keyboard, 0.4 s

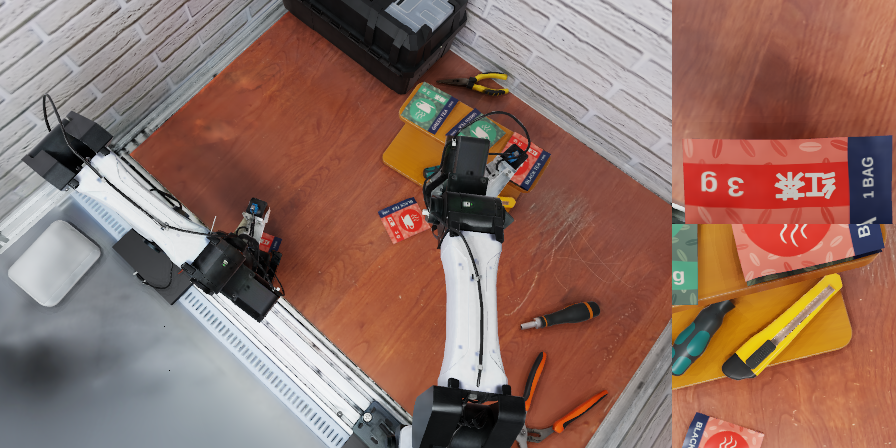R 234 765 277, 39 84 37, 67 1 -74, 89. L -164 892 216, 13 90 41, 94 2 -34, 77. Camera 957, 0 96 29, 100 0 0

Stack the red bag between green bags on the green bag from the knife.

L> d33 r14 w25 i1 e2 l1 x4
